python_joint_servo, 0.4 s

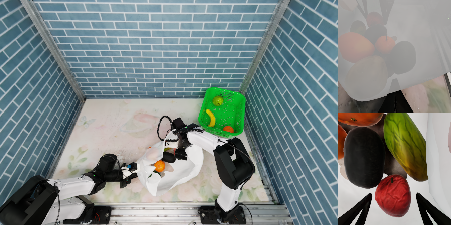R joints 31 102 68 -46 0 -50, 303 -126 48, 14 9 -99, 98 -17 12, 87. L joints -28 73 9 20 38 32, 172 92 35, 20 -81 -55, -97 -23 -2, 0. Camera -115 -55 880, 64 -1 -77, 0 -100 1
right.servo_j([0.534, 1.783, 1.179, -0.800, -0.001, -0.876])
right.gripper.move(0.087)
left.servo_j([-0.493, 1.271, 0.160, 0.343, 0.662, 0.563])
left.gripper.move(0.000)

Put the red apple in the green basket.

right.servo_j([0.535, 1.821, 1.143, -0.734, 0.001, -0.875])
right.gripper.move(0.088)
left.servo_j([-0.495, 1.280, 0.154, 0.318, 0.650, 0.559])
